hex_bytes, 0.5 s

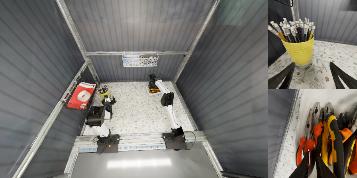R 250 812 716, 10 91 40, 46 32 -83, 15. L -288 766 509, -25 16 96, 97 -4 26, 89. Camera 884, 0 77 64, 100 0 0

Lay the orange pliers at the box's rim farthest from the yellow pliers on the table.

8657726AD8A185381AFFF800800800800800800000
